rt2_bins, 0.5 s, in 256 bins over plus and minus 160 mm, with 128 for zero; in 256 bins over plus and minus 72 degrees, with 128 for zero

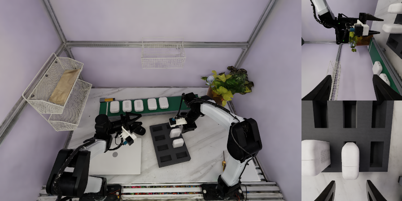R 314 -131 106, -6 29 -95, 98 21 0, 48. L 296 114 227, 30 -95 0, -1 0 -100, 64. Camera -119 70 887, 64 -2 -77, -2 -100 1

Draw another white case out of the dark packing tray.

0 119 133 105 127 131 128 126 128 128 128 128 128 128 77
